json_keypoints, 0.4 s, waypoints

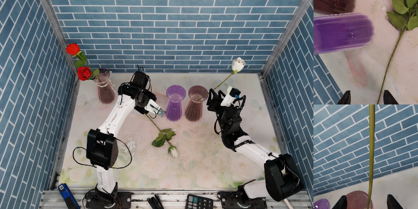R 418 -184 270, 99 12 -1, 10 -89 -44, 46. L 396 114 193, 30 -39 -87, -69 54 -48, 38. Camera -224 94 1158, 54 0 -84, 0 -100 0
{"right": {"points": [299.0, -198.4, 270.7, 414.8, -154.9, 284.1, 421.5, -214.0, 255.1]}, "left": {"points": [359.9, 160.2, 297.5, 375.4, 129.8, 178.9, 415.9, 98.1, 206.6]}}

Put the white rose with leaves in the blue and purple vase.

{"right": {"points": [206.7, -242.6, 276.6, 308.5, -171.0, 279.3, 329.8, -231.5, 261.7]}, "left": {"points": [363.0, 149.2, 225.3, 364.4, 147.4, 101.7, 400.6, 103.1, 117.0]}}
